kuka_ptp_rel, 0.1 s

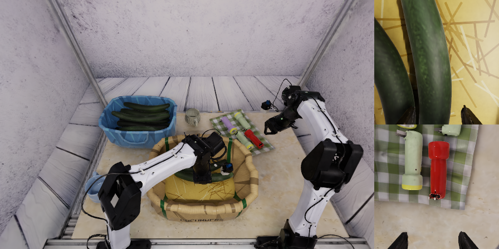R joints -8 117 116 -77 -10 -33, 437 -345 175, 23 11 -97, 42 -91 -1, 48. L joints -51 109 93 -65 4 40, 237 -12 125, 5 -17 -98, -100 3 -6, 44. Camera -70 61 803, 66 -1 -75, -3 -100 -1

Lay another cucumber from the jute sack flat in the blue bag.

R: GRIP(47.9)
L: PTP_REL {A1 -0.04, A2 0.47, A3 -0.39, A4 0.76, A5 0.00, A6 -0.15}
L: GRIP(44.1)
